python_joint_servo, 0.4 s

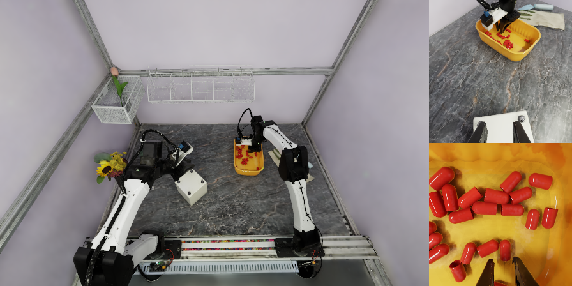R joints 13 142 127 -65 -8 -70, 507 -163 28, 14 17 -97, 98 -13 12, 21. L joints -8 63 59 -41 37 31, 279 162 238, 46 -67 -58, -82 -57 1, 22. Camera -124 60 877, 63 -1 -78, -2 -100 0
right.servo_j([0.233, 2.480, 2.217, -1.128, -0.133, -1.223])
right.gripper.move(0.021)
left.servo_j([-0.135, 1.102, 1.030, -0.721, 0.647, 0.542])
left.gripper.move(0.022)

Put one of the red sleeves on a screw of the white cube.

right.servo_j([0.238, 2.497, 2.231, -1.121, -0.134, -1.218])
